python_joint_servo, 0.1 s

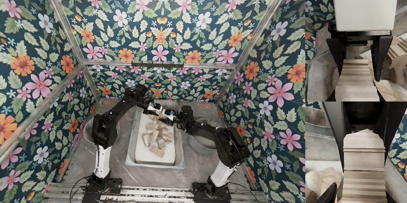R joints 23 101 55 28 -42 -35, 392 -17 189, 38 89 -25, 89 -28 36, 56. L joints -21 118 110 -55 48 85, 396 11 223, -2 -79 -61, -86 32 -39, 36. Camera -118 34 865, 69 2 -72, 4 -100 1
right.servo_j([0.401, 1.763, 0.963, 0.493, -0.730, -0.604])
right.gripper.move(0.056)
left.servo_j([-0.372, 2.056, 1.920, -0.962, 0.840, 1.490])
left.gripper.move(0.036)

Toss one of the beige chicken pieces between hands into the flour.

right.servo_j([0.409, 1.774, 0.998, 0.492, -0.710, -0.598])
left.gripper.move(0.035)
